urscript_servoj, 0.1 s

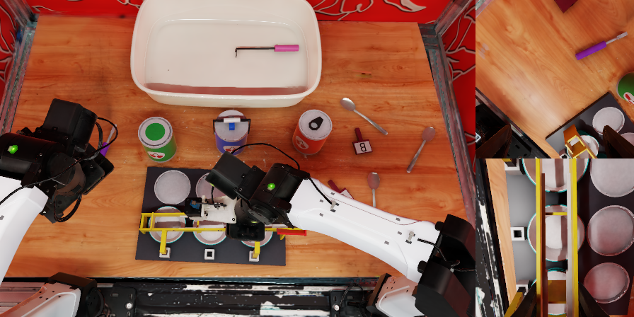R joints 59 96 70 -52 -8 -29, 161 1 91, 0 26 -97, 100 -3 0, 36. L joints -11 69 64 -78 -13 -60, 206 301 165, 17 20 -97, 76 -65 0, 87. Camera -12 18 860, 38 -3 -93, 1 -100 3
servoj([1.0277, 1.6687, 1.2304, -0.9140, -0.1350, -0.5136]) # right
rq_move(151) # right
servoj([-0.1978, 1.2021, 1.1228, -1.3660, -0.2313, -1.0463]) # left
rq_move(2) # left

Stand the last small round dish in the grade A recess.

servoj([1.0291, 1.6744, 1.2219, -0.9073, -0.1283, -0.5047]) # right
rq_move(117) # right
rq_move(0) # left
